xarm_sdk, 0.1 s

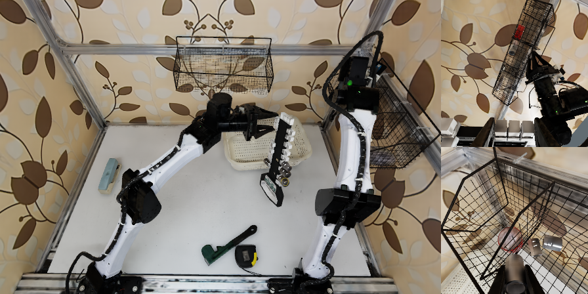R 476 -468 393, 62 -55 -55, -73 -66 -16, 19. L 416 -213 355, 11 -99 -7, 37 -3 93, 40. Camera -116 -59 889, 63 1 -78, 1 -100 -1
right.set_servo_cartesian([476.3, -468.4, 392.5, -164.1, -54.8, -60.9])
right.set_gripper_position(176)
left.set_servo_cartesian([415.6, -213.0, 355.2, 94.5, 21.3, 8.1])
left.set_gripper_position(369)

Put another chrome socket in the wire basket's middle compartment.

right.set_servo_cartesian([471.7, -475.8, 390.5, -165.2, -55.0, -62.9])
right.set_gripper_position(0)
left.set_servo_cartesian([415.7, -213.0, 355.2, 94.5, 21.3, 8.3])
left.set_gripper_position(0)
